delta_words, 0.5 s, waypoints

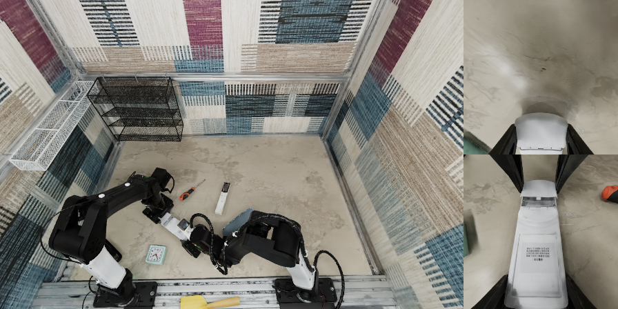R -185 875 305, -69 56 46, 56 0 83, 54. L -293 857 378, 0 100 -1, 56 1 83, 49. Camera 890, -1 77 64, 100 1 0

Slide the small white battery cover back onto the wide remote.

R tipaway 0 close 18 L right 8 down 7 near 7 tipaway 0 close 5
